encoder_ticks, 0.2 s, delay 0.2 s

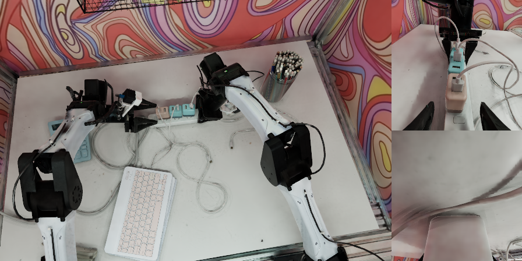R joints 19 154 139 -68 -23 111, 490 -70 15, -1 41 -91, -100 2 1, 40. L joints -8 151 116 -37 76 67, 499 81 57, -3 -97 -24, -100 2 8, 57. Camera 149 -10 792, 35 -5 -94, -15 -99 0
2263,3803,3630,1280,1787,3312,40,1960,3763,3365,1627,2910,2811,57

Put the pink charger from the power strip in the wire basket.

2262,3826,3608,1291,1801,3316,0,1931,3758,3338,1736,2892,2747,57
